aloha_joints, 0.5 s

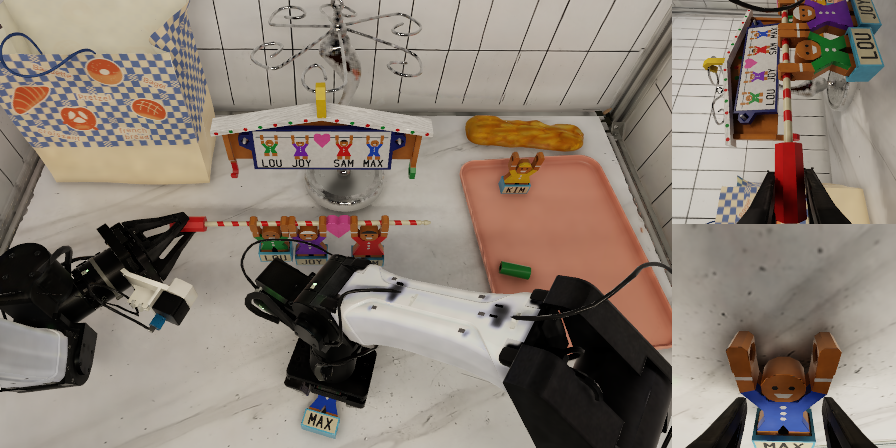R joints 54 117 82 -57 -10 71, 187 7 22, -17 6 -98, -29 -96 -1, 56. L joints 7 102 25 77 54 87, 374 207 154, 67 -74 0, -4 -4 -100, 20. Camera 4 5 714, 56 -1 -83, -1 -100 1
[0.115, 1.788, 0.435, 1.344, 0.944, 1.518, 0.21, 0.947, 2.050, 1.427, -1.001, -0.171, 1.232, 0.60]

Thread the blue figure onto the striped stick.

[0.115, 1.788, 0.435, 1.344, 0.944, 1.518, 0.00, 0.949, 2.053, 1.409, -0.981, -0.171, 1.236, 0.62]
